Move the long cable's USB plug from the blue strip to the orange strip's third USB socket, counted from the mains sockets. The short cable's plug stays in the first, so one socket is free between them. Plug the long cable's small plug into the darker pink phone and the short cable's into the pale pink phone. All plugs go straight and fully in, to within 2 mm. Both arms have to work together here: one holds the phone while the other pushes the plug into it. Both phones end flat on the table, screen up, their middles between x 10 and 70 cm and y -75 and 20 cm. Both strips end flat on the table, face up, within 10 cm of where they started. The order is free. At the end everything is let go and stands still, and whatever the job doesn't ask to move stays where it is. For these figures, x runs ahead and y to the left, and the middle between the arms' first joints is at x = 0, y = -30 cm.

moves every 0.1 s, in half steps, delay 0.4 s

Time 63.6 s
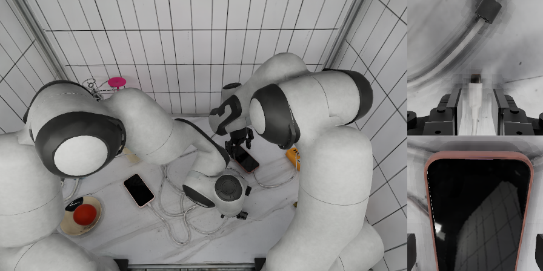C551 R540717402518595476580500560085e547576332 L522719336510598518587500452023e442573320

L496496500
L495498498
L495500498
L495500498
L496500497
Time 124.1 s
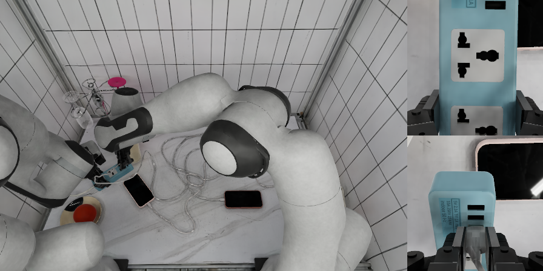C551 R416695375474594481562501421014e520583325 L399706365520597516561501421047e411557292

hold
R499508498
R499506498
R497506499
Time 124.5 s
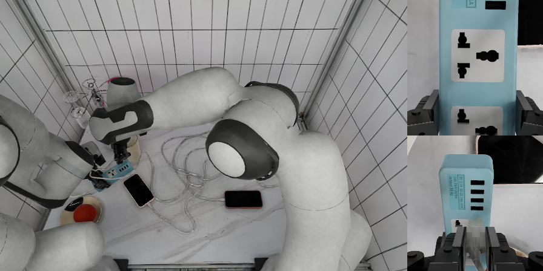C551 R416686375473595481562502422014e522580323 L399707365520597515561500421047e411557292

R496506502
R496504502
R496504502
R495500503
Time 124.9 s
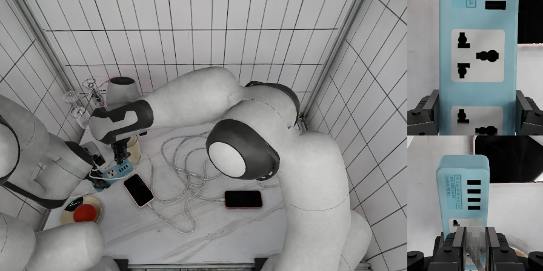C551 R416686374474595480561500421014e522580322 L399707364520597515562500421047e411557292

R495498503
R495498503
R496498502
hold
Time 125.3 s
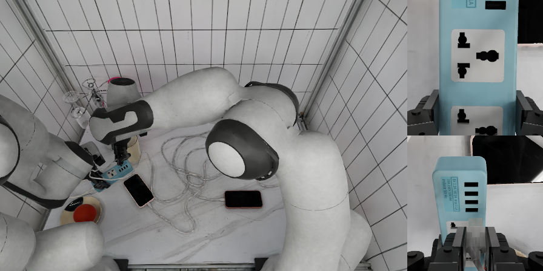C551 R417686374474595480561500421014e521580323 L399707364520597515562500421047e411557292

hold
hold
hold
hold
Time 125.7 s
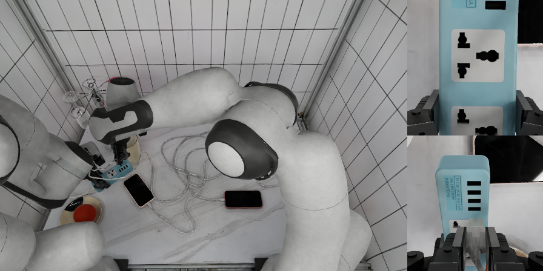C551 R416686374474595480561500421014e521580323 L399707364520597515562500421047e411557292

R521484500498494501490
R539468502498488501490
R565456504500480500490
R588446504501476502490
R602440501501474502490
R591452493501478502490
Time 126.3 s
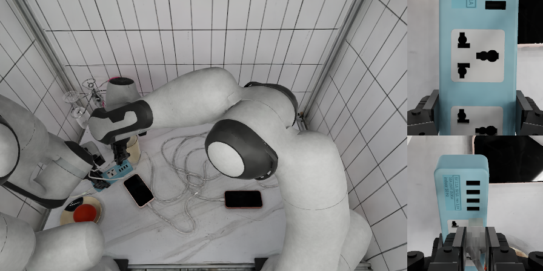C551 R416686374475595479562499421014e522580323 L398707365520597515561500421047e411557292

R595466488501478502490 L498500501498496501490
R601480485501476502490 L496500502498492501490
R610488485499474503490 L493500504498486501490
R595492484499478503490 L493500504498486501490
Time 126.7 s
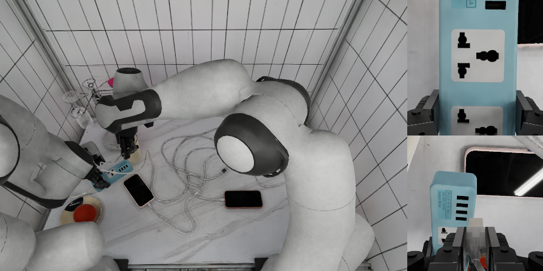C551 R425680377477595477569499428014e526577323 L398707365520597515561500421047e411557292

R599492486500478504490 L489500506497480504490
R601492485500478504490 L484500508496474505490
R608492486498476505490 L482502509497468506490
R594492485498480505490 L485502510496472505490
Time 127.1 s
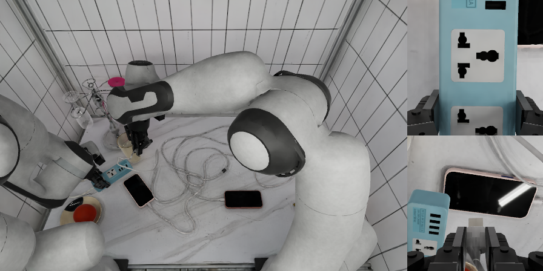C551 R437677379481595475577498436014e532573320 L398707365520597515563499422047e411557292

R595492488498480505490 L483504511496472505490
R599492486500478504490 L481506512496470505490
R607494489500476504490 L478506514496468505490
R593494487500480504490 L482508514497472504490
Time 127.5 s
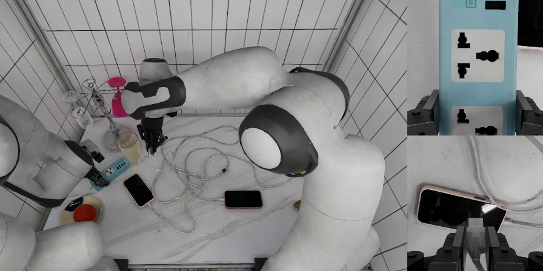C551 R450677380484595473583498444014e536570319 L397707366517597516571499430047e411557292

R598494489500480504490 L481510515497472504490
R604494491501478502490 L476512519497470504490
R611496491501476502490 L473514521497468504490
R597496492501480502490 L476514519496472502490
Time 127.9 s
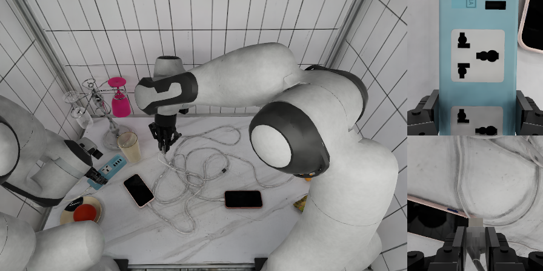C551 R462677381486594470588498453014e541568317 L394706367514598517580499440047e411557292

R599496491501480502490 L473514521496472502490
R602496492501478502490 L470514525498470501490
R612498493504474503490 L463514528499466503490
R596498493504478503490 L470514525498472501490
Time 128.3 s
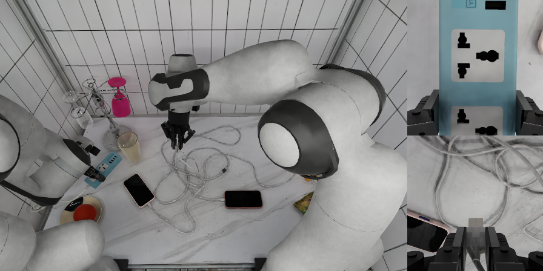C551 R474677383489594468592498462014e544566315 L390705369511598519587500451047e410557293

R598498493502478504490 L467516527496472502490
R600498493501478502490 L462516531496470502490
R608498495501476502490 L455516535498466501490
R591498493501480502490 L461516529498470501490
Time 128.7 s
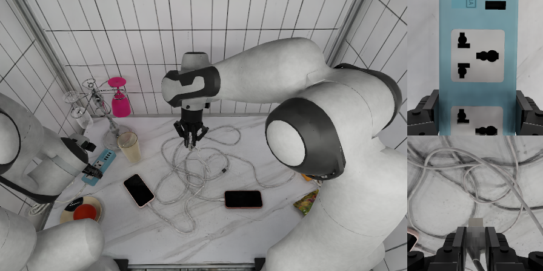C551 R486677385492594467596498471014e547564313 L386705371508598520593500463047e409558296

R594498494501478502490 L459518530498470501490
R595498495502478504490 L456520532498470501490
R603500498502476504490 L449520536498466501490
R589498494502480504490 L456520532500472500490
